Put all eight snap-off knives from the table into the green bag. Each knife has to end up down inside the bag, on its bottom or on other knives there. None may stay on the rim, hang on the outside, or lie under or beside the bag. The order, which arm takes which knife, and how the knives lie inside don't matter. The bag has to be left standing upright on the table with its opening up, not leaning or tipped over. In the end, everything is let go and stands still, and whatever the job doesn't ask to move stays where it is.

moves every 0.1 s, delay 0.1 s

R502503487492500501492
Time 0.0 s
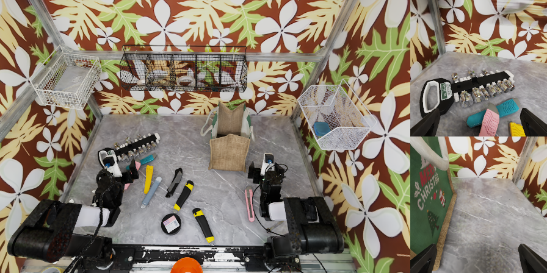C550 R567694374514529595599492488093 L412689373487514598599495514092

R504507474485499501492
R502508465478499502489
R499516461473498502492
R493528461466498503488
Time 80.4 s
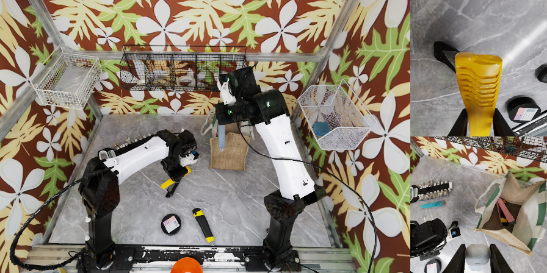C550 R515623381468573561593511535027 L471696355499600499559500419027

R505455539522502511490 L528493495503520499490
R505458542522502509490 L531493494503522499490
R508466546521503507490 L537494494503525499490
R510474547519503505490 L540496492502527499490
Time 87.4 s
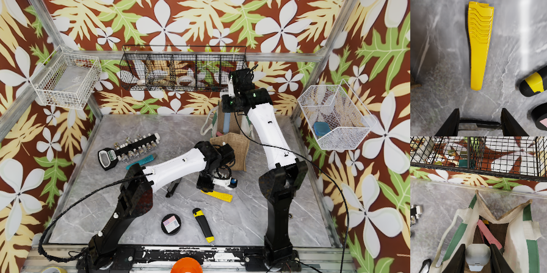C550 R525646414481573566598509518027 L501700349500600504474503404046

R504555509490494493500 L463499521507488499500
R502554510492490494500 L463501521507488499500
R498554511496485495500 L463504521506489499505
R495553513499482496500 L463506521505489499505
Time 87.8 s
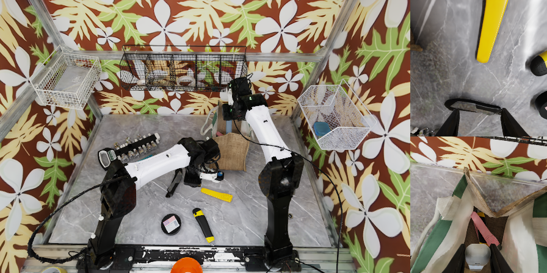C550 R528661415483580558598506521027 L488697354499600509485509401047

R493539511501485497500 L475507516503492500500
R491531511504484498500 L475507516502492500500
R489529511506483498500 L473508517502492500500
R491531509506483498500 L464509518501490501500
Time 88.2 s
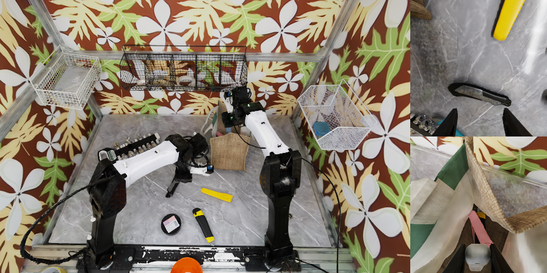C550 R527674418477580555594504534027 L478697359499599512494512401051

R493528507506484498500 L460508521500489501500
R494515507506488499514 L461509522500489501500
R497509505504493498511 L462510520499490501500
R500507500501496498507 L462511519499491501500
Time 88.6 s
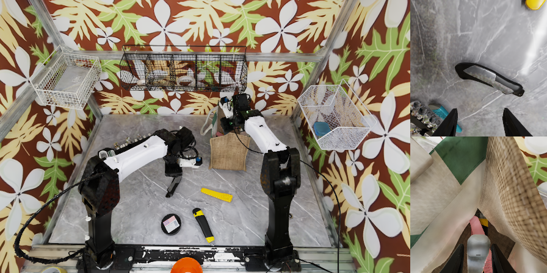C550 R525680420470577556589501546034 L466697366497599512507513401051

R499504499500497499500 L461511519499492501500
R502495495494505499500 L461511519499492501500
R505484493489512500500 L462511519498492501500
R508470489486518500500 L464511518498492501500
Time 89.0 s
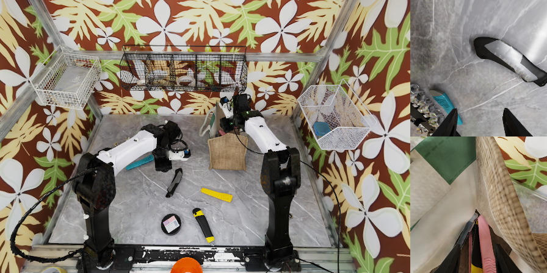C550 R525679420470577557589500546038 L454698373495599512519512403051

R510466485484521499500 L465512518498492501500
R510487480482517498500 L475512514498495501500
R506498470481514497500 L478513515498495502500
R504504463480512496500 L478515515497495502500
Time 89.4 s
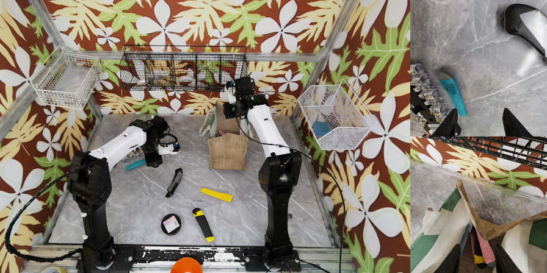C550 R528661421477577560595504531038 L444697378494599512528513405051

R502501464482510495500 L477517514496495502500
R500490463487506495500 L472520514495494502500
R499488460489503494500 L472520513495494502500
R499492460490502493500 L474519512495494502500
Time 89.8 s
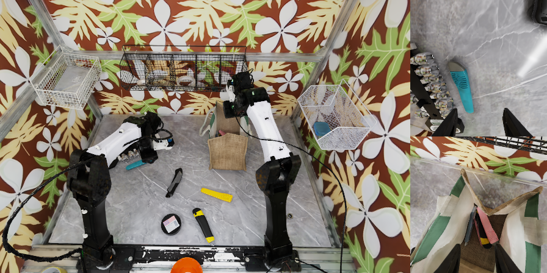C550 R528656413482582554597506524038 L437698383493599512534514407051

R497484456493499493500 L471519513495493502500
R496475453496497493500 L468519515495493502500
R499474461499497495500 L475519511495495502500
R499475459500495494504 L477520509495495502500
